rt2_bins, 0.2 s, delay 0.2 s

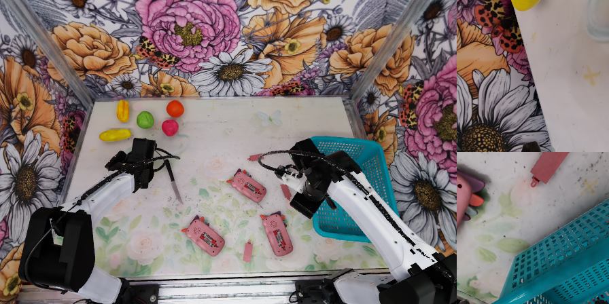R 243 -245 147, 5 -16 -99, 76 -64 15, 80. L 390 371 110, 42 76 -50, -27 -42 -86, 0. Camera 31 6 843, 48 -2 -88, -3 -100 1

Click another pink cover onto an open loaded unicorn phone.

0 121 141 126 129 131 157 35 128 128 128 128 128 128 255
